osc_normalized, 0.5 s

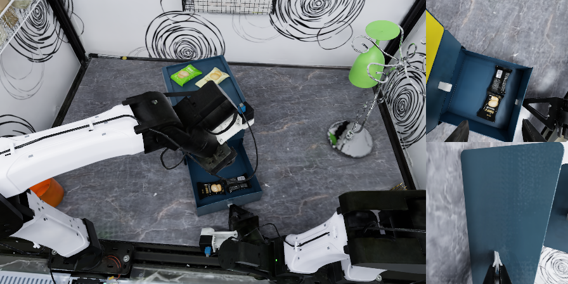R 139 -46 45, 83 35 -44, 41 16 90, 4. L 209 -7 218, 31 -41 -86, -80 -60 0, 53. Camera -117 -7 763, 54 4 -84, 7 -100 0

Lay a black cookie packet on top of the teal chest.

[0.002, -0.001, 0.002, 0.000, -0.003, -0.003, 1.00, 0.011, 0.000, -0.396, 0.071, 0.009, -0.264, -0.17]
